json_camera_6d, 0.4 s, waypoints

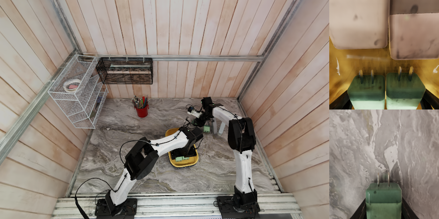R 227 96 1039, -33 42 85, 57 -63 53, 42. L 104 277 849, 1 63 77, 99 -12 9, 92. Camera 880, 0 -63 -77
{"right": {"position": [0.227, 0.096, 1.039], "rotation": [-0.753, -0.657, 0.031, 0.570, -0.629, 0.529], "gripper": 0.042}, "left": {"position": [0.104, 0.277, 0.849], "rotation": [-0.148, -0.764, 0.628, 0.989, -0.118, 0.089], "gripper": 0.092}}

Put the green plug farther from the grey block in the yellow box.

{"right": {"position": [0.227, 0.041, 0.972], "rotation": [-0.668, -0.737, 0.097, 0.684, -0.558, 0.470], "gripper": 0.000}, "left": {"position": [0.091, 0.221, 0.788], "rotation": [0.253, -0.775, 0.580, 0.967, 0.192, -0.165], "gripper": 0.093}}
